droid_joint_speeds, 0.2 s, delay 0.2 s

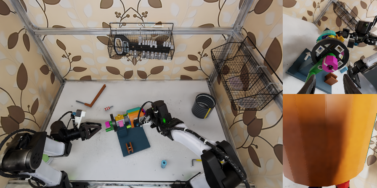R joints 30 84 49 -3 0 -83, 358 -94 151, 68 40 -61, 59 20 78, 20. L joints 5 93 14 72 75 -37, 271 163 155, 35 -94 -3, -68 -27 68, 43. Camera -112 -78 901, 63 3 -78, 2 -100 -2

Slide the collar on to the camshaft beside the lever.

[0.01, -0.01, -0.02, 0.03, 0.03, 0.01, 1.00, 0.00, -0.02, -0.01, -0.01, 0.00, 0.00, 0.53]
